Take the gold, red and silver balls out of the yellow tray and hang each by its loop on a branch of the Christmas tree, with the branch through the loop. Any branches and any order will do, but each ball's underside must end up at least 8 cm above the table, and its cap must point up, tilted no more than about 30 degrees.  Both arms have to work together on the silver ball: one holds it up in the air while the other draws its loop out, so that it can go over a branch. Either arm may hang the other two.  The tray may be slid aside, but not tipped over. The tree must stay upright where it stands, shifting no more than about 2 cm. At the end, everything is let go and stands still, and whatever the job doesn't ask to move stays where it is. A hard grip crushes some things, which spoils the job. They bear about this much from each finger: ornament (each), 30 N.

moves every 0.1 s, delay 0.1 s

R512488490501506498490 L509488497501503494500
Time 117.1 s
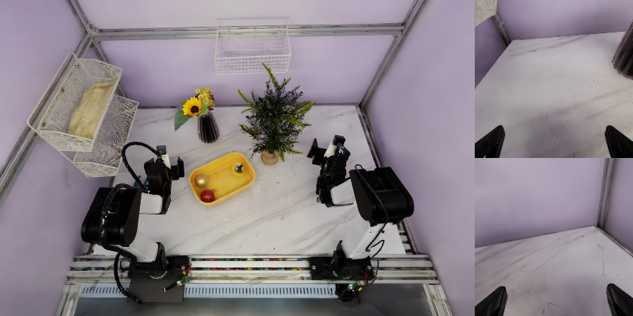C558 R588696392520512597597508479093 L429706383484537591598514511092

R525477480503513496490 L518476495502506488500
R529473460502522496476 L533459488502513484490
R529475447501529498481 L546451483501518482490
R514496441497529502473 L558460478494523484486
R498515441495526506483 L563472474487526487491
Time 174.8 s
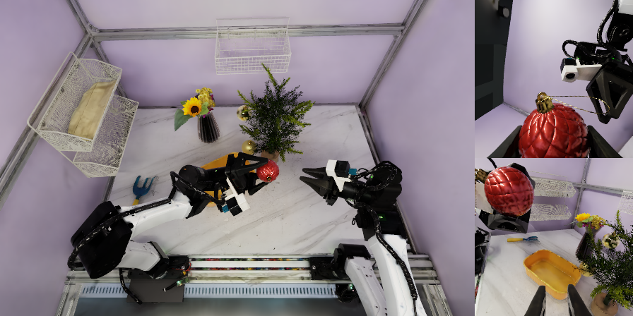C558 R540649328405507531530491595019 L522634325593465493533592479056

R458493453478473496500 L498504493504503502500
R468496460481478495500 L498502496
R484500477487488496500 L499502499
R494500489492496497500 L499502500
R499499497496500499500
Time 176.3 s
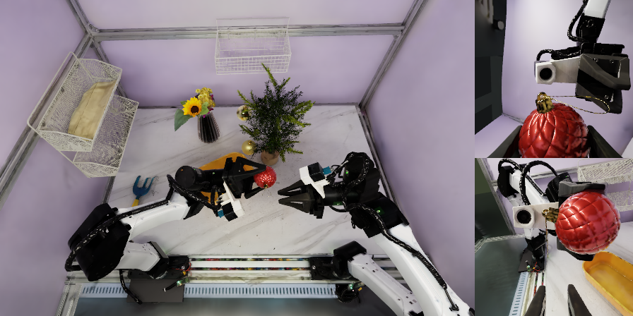C558 R527647314401514501503513599019 L521635323594467488531593482056

R488499493503499500500
R487499495503500500500
R490500501503502500500
R489500506502503500500
R485501505
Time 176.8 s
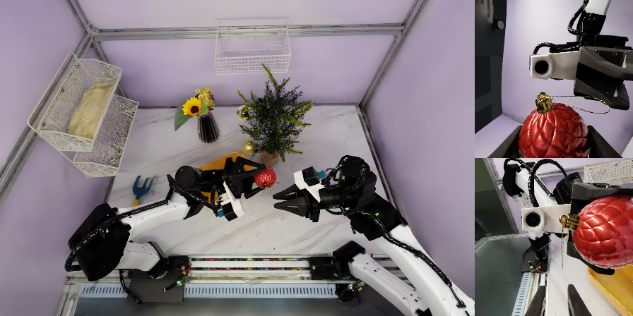C558 R523646311401515499501511599019 L521635323594467488531593481056

R486499505
R489496506501503501500
R493493507501503501500
R495491505502502502500
R496490504502502502500
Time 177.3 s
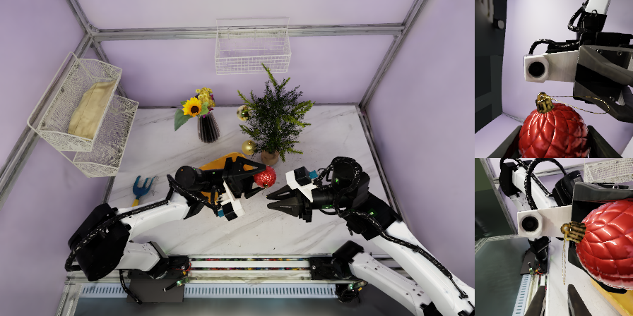C558 R519646311401516499501512599019 L521634323594467489531593481056

R497491502
R497491500
R497491499
R496491498492502501500
R495491498481504500500
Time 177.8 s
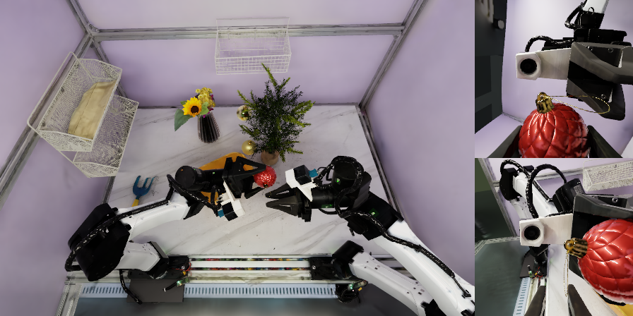C558 R518643310401515500502512599019 L521634323594467489531593481056

R496491499476505500500
R497493501474505499500
R498497502480504499486
R498499502485503499486
R499500500486502499495
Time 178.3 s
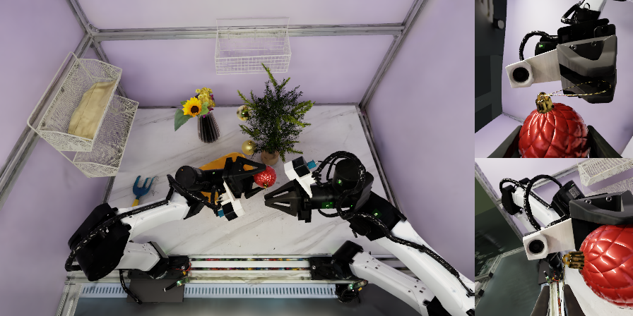C558 R517641310401515501507538592003 L521634323594467489531593482056

R499497497485501500500
R499495494477503500500
R499494491470504500500
R498491490460506499500
R498489490453506499500
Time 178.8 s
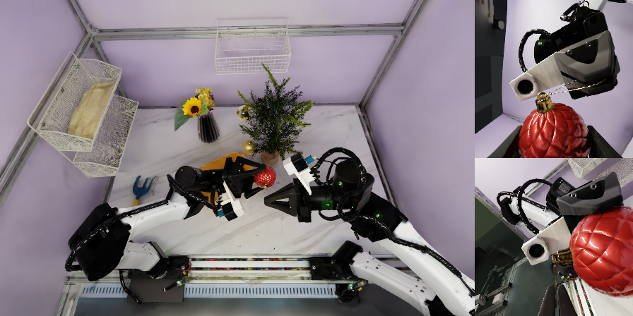C558 R517640308401515501510559580003 L521634323594467489531593482056

R498486491447507499500
R498485492444508499500
R497484495443509498500
R497484497443509498500
R497485500446508499500
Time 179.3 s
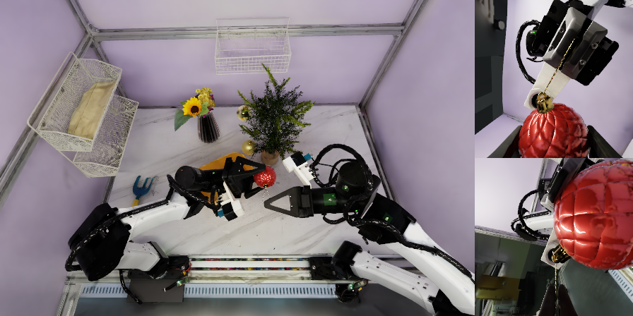C558 R516634304401515501515595528003 L521634323594467489531593482056

R497487502450508499500
R497490503459506499500
R497492503467505499500
R498495502479503500500
R498498502488502500500
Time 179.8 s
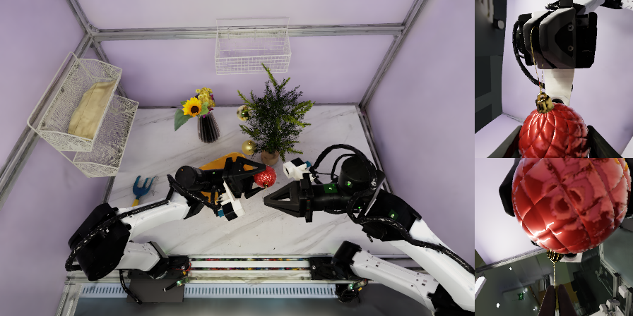C558 R516629304401515501514595471003 L521635323594467489531593481056

R498500502495501500500
R498500501
R498500501
R498500501
R498500501
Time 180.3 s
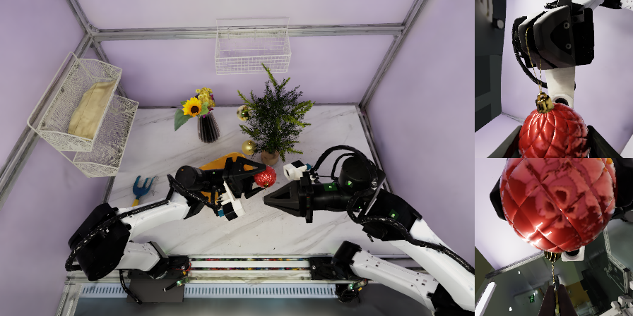C558 R516629304401515501514593467003 L521635323594467489530593481056

hold
hold
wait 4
R501500501501499500517
R502500500501499500517
R510498498501499501510
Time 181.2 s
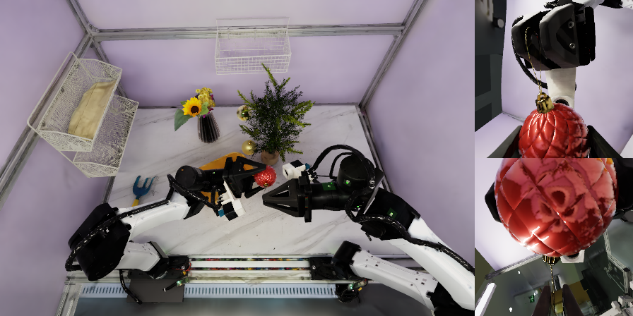C558 R515630305401516501515593466019 L521635323594467490531593481056

R518494494 L499499498
R527492491 L500499498
R534491485 L500499498
R540490485 L499499498
R543492486501496500500 L500499498
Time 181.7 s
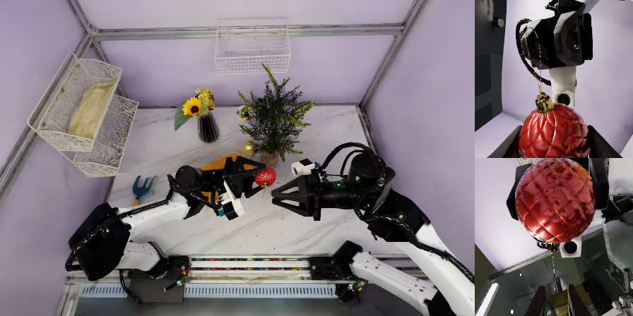C558 R524627306401514505512594467020 L521635323594467490531593481056

R536494498502505497500 L509511510489495500500
R526498507503512494500 L519524522478489499500
R527495518505524491500 L532546534462481501500
R534493534507537489500 L540563541452476503500
R547489541509547488500 L540566540450473502500
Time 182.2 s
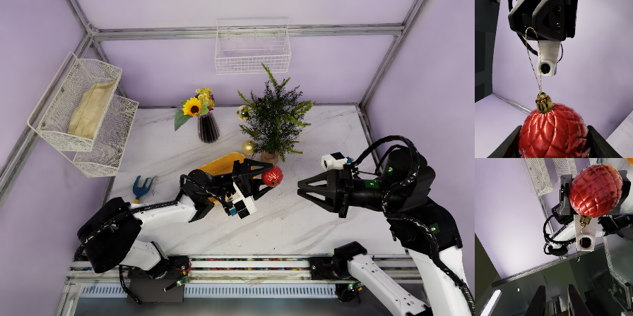C558 R535621310404517524510595471020 L528644328595469505531588464056

R556488540510551487500 L537565540450471502500
R558489530508547487500 L535559538451469498500
R555490519507542488500 L535548537453466494500
R538497509504528492500 L535535535457464488500
R523504503501516494500 L534530534459462484500
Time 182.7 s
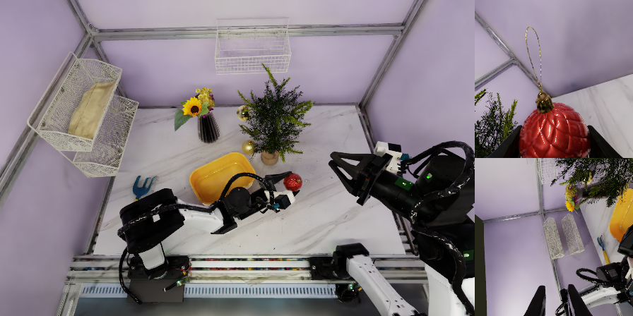C558 R555613323438521575507597479020 L549672338586494551546553429056

R513507500499508496500 L527520532463461479500
R507505498500504497500 L522513530468459476500
R505503497500503498500 L515502524474460473500
R503502496 L512495519479461472500
R502502496 L506492511485468475500
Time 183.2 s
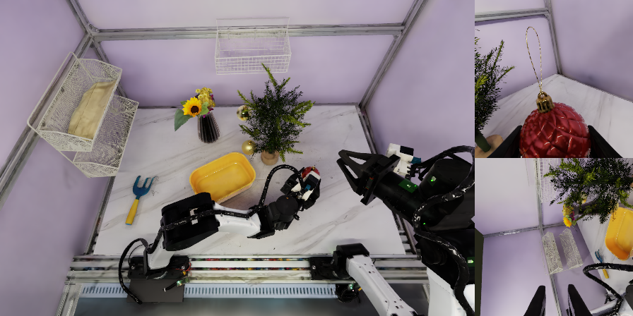C558 R558615324443524579509597477020 L562675347554501584584509446056

R502500496 L502491506490474480500
R501499497 L494500506494483488500
L491507508497490494500
L491512508498495498500
L494514506
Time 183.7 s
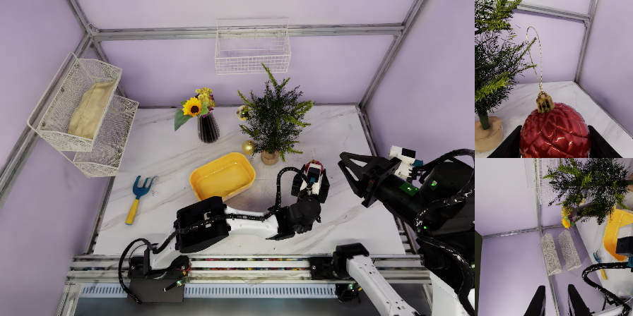C558 R558615323445524580510597477020 L562671349535500594593489465056

L494514506
L495512506
L497508505
L499505503
L500504502
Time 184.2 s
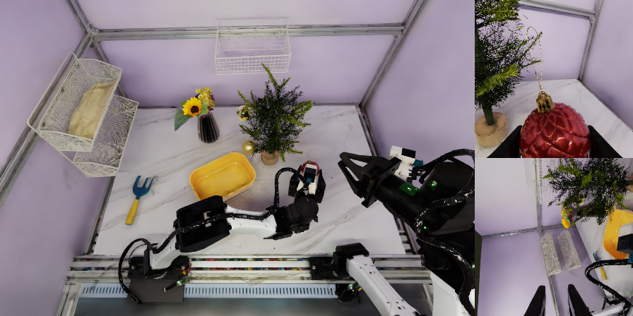C558 R558615323444524580510597477020 L560674350534501594594489467056

L501505502
L501505502
L501505502
L500505502
L500504501
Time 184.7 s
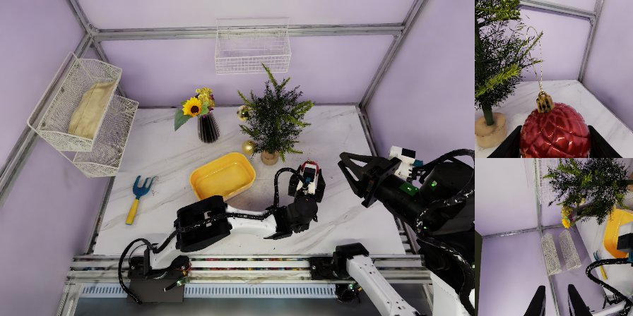C558 R558615323444524580509597477020 L560675351533501594594489467056

hold
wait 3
L501502499
L500504499
L499506501
L498506502
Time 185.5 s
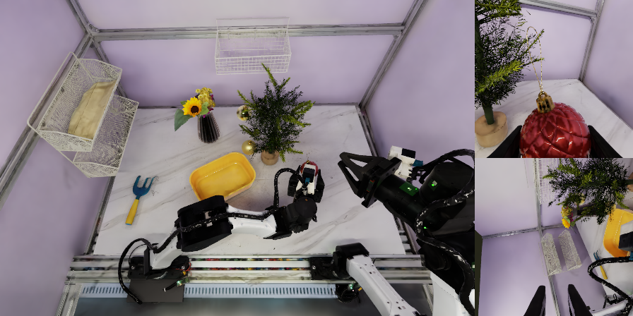C558 R558615323444524580509597477020 L560676351533501594594489467056

L497505503
L497503503
L497502503
L498501503
L498501503
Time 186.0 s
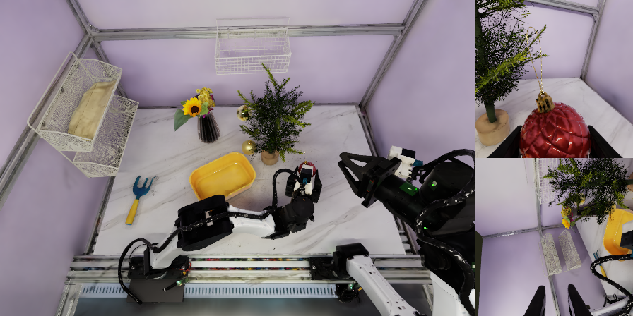C558 R558615323444524580509597477020 L558678352533501594594489467056

L497501503
L497502503
L497502503
L497501503
L497501503
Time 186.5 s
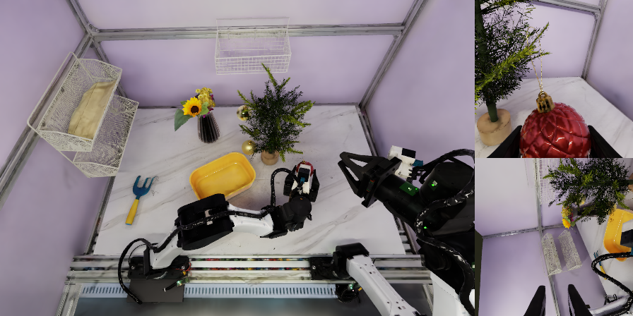C558 R558615323444524580509597477020 L557680353533502594594489467056

L497501503
L497501503
L498500502
hold
L501497500
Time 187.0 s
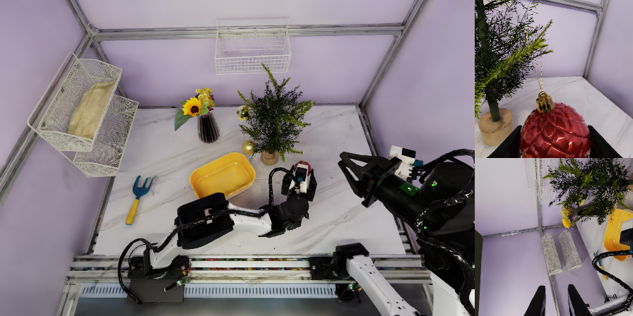C558 R558615323444524580509597477020 L556681354533502594594489467056

L501497500
L500498500
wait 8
L499498501
L497498502
L496499502
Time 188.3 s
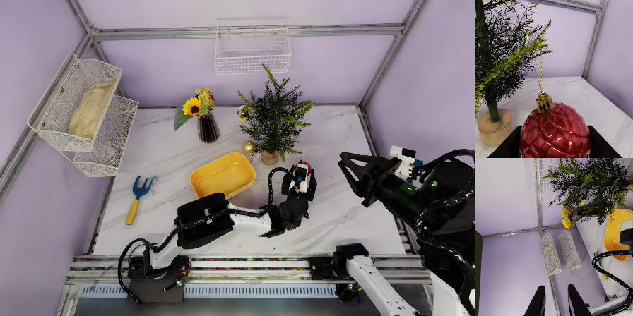C558 R558615323444524580509597477020 L556681354534502594594489467056

L496499503
L496498503
L497497503
L496497503
L496497503
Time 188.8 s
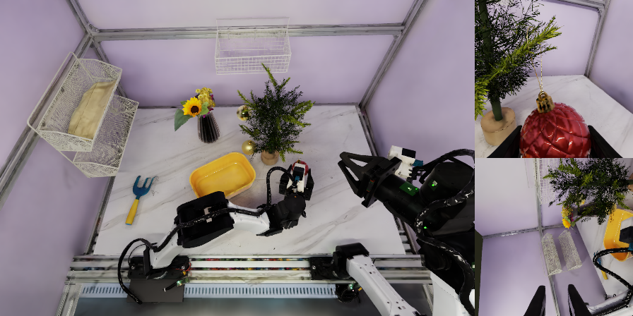C558 R558615323444524580509597477020 L554683356533502594594490467056

L498497501
L499495500
L500494499
L501494499
L500494499
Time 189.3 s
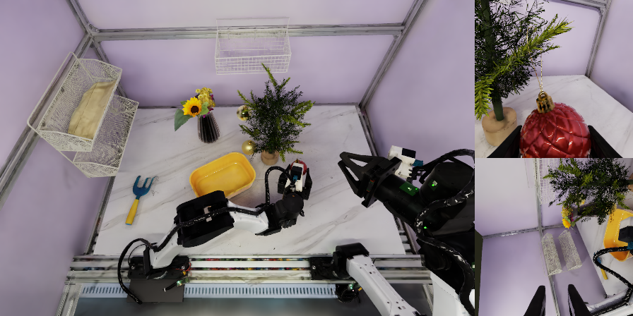C558 R558615323444524580509597477020 L553684357533502594594490467056

L500494499
L500494499
L500495499
L500495499
L500495499
L500495499
L500496499
L500496499
L500498499
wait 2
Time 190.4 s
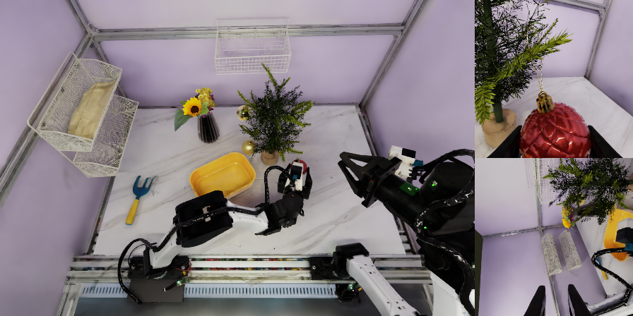C558 R558615323444524580509597477020 L553682357533501594594489467056

hold
L500504501
L499507502
L498509503
L497511504
L496513505
L495515507
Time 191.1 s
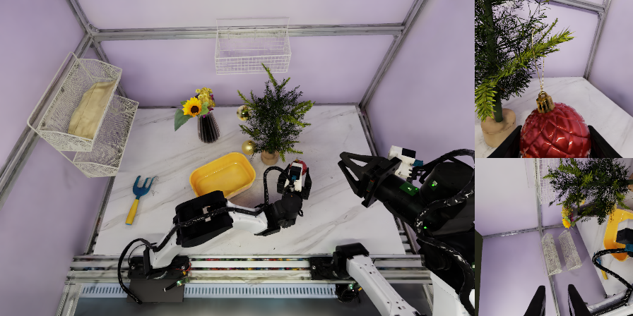C558 R558615323444524580509597477020 L553683356534501594593488466056

L495516507
L496518507
L498517506
L499517505499500503500
L500517504499500504500
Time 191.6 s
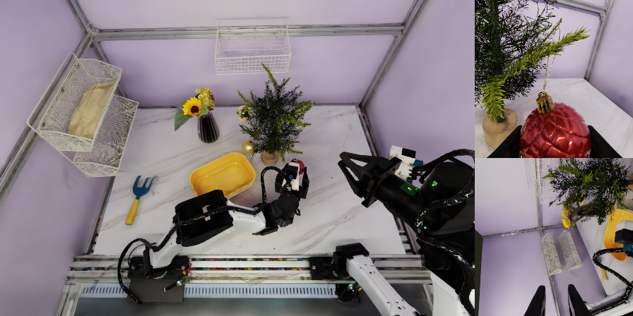C558 R558615323444524580509597477020 L552683357534500594593487466056

L500518504499500504500
L500517504499499504500
L500517504499499504500
L499517504499499504500
L500514503499499503500
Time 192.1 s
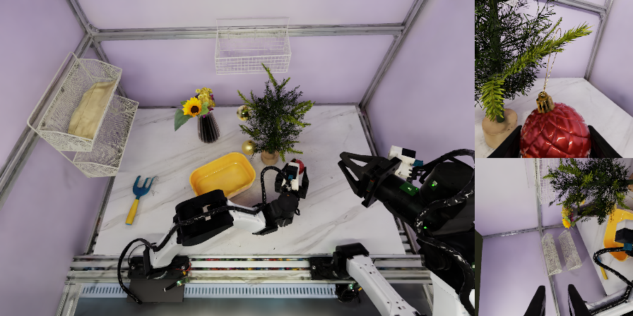C558 R558615323444524580509597477020 L551684358534500594593487466056

L500508501
L501504500
L501502500
L500502500
hold
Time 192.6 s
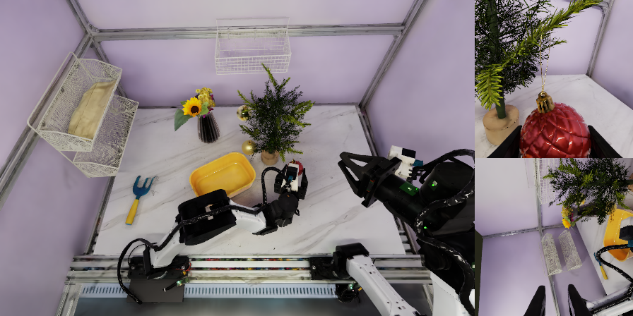C558 R558615323444524580509597477020 L551687358534501594594489467056

hold
hold
L500501500
L500502500
L500504500
L500504500
L501504500
L500503499
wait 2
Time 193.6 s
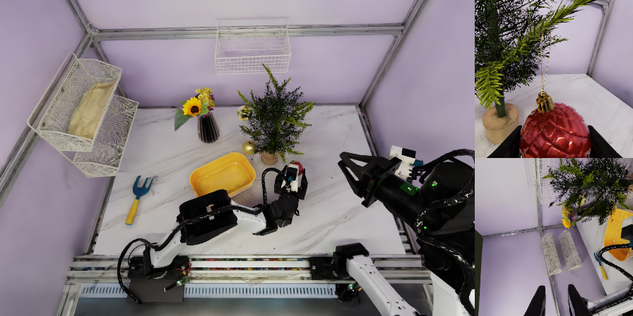C558 R558615323444524580509597477020 L551688358534501594594489467056

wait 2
L501500499500501501504
L500498500
L500497500
L500496500
L500496500500500501514
L500496499500500501509
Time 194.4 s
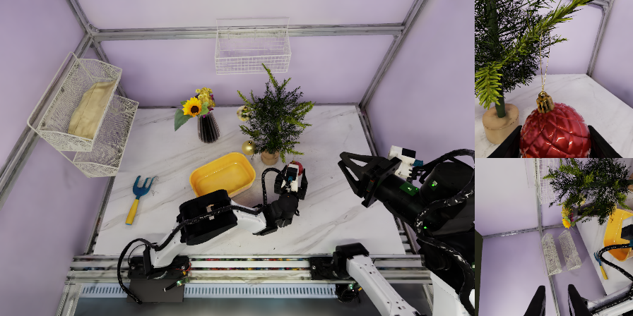C558 R558615323444524580509597477020 L551688358534501594594489467059

L500495498500500500505
L499493496
L494492485501499498500
L489491474
L486490463501498498500
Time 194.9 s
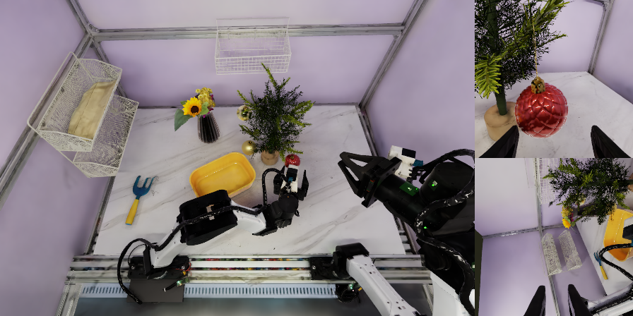C558 R558615323444524580509597477020 L550692356533504594594492467065

L487481459502498495500
L488470457502497492500
L488466456502496491500
L492469453502498491500
L496473450502499492500
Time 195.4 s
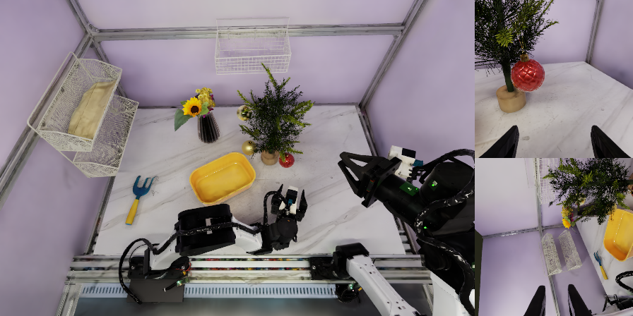C558 R558615323444524580509597477020 L548693340534505594594496466065

L495477467501499493500
L494478484501498493500
L492479498500497493500
L491478504500497493500
L493479503500498493500
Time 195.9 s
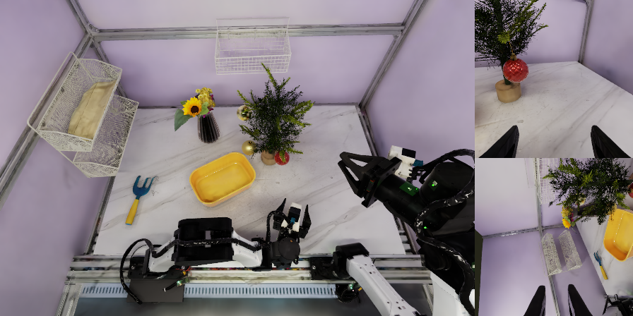C558 R558615323444524580509597477020 L549692328536503593593495464065

L493479503500498493500
L495481503500498494500
L497488502500499496500
L499496501
hold
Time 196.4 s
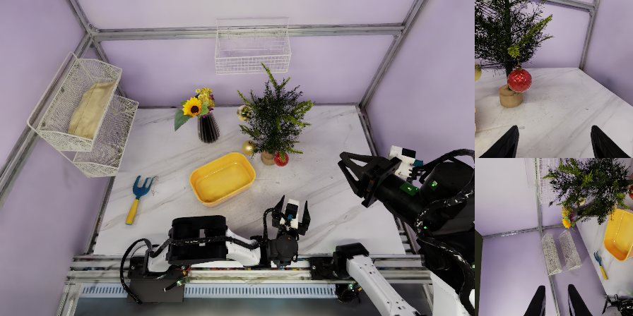C558 R558615323444524580509597477020 L547686329534501594594490466065

L500502500
L500502500
hold
hold
hold
hold
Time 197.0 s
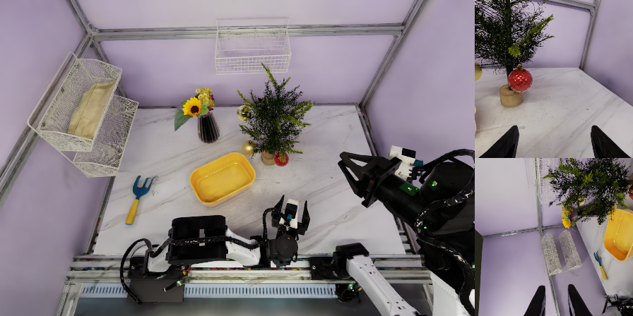C558 R558615323444524580509597477020 L547686329534501594594490466065

hold
hold
hold
hold
hold
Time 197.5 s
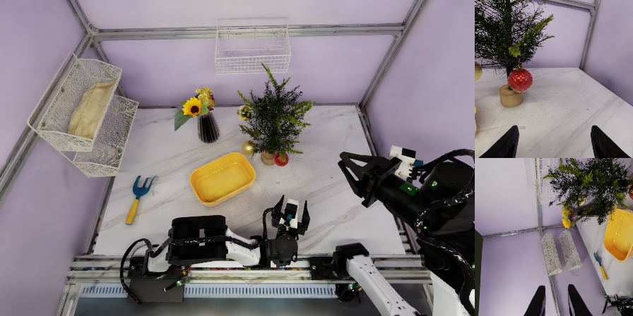C558 R558615323444524580509597477020 L547686329534501594594490466065

hold
hold
hold
hold
hold
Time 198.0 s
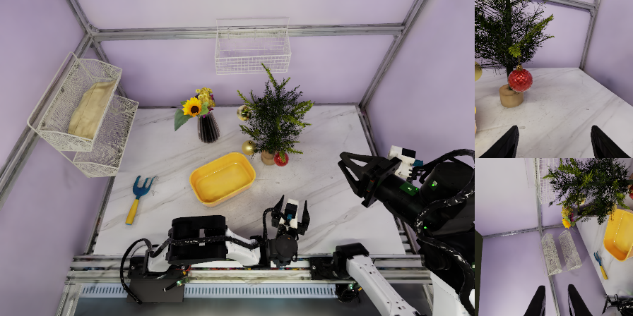C558 R558615323444524580509597477020 L547686329534501594594490466065

done
